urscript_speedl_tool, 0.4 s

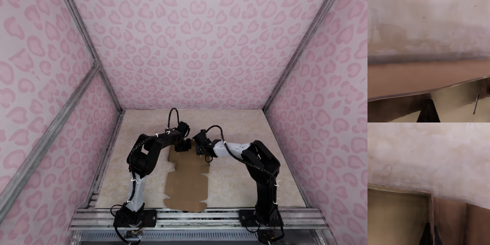R 124 864 496, -2 84 54, 100 -2 6, 2. L 27 876 496, 37 92 16, 93 -37 -4, 0. Camera 892, 0 77 63, 100 0 0

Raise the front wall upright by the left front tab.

speedl(in_tool([-0.002, -0.002, -0.001, 0.01, -0.02, 0.00]), a=5) # right
rq_move(255) # right
speedl(in_tool([-0.001, 0.002, 0.000, 0.01, -0.01, 0.00]), a=5) # left
rq_move(255) # left
